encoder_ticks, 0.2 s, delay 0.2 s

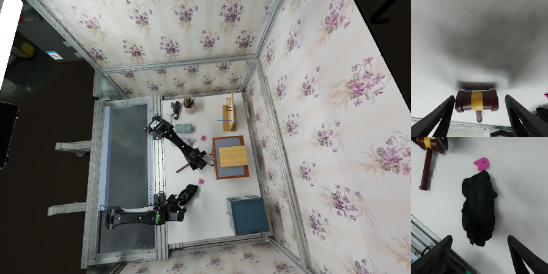R joints -8 46 32 -58 -19 -44, 166 -267 102, 35 28 -89, 64 -77 0, 88. L joints -46 126 94 -60 10 -72, 259 -6 25, -15 -9 -98, 45 -89 1, 82. Camera 352 -168 1279, 3 27 -96, 99 -11 0
1962,2566,2415,1384,1834,1553,88,1523,3487,3115,1367,2159,1223,82

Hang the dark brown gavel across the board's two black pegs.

1962,2566,2415,1384,1834,1553,89,1522,3485,3101,1370,2159,1216,83
